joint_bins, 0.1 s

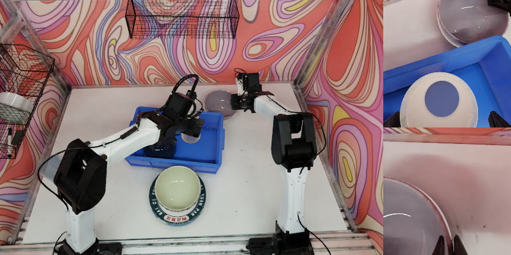R joints 6 131 99 -19 -4 2, 585 -239 58, 63 12 -77, 10 -99 -7, 8. L joints -40 115 90 -23 -7 -10, 429 -26 133, 58 -33 -74, -46 -89 4, 86. Camera -80 -19 848, 56 -2 -83, -3 -100 0

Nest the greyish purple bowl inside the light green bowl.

127 135 150 113 128 128 0 127 119 126 121 127 127 245
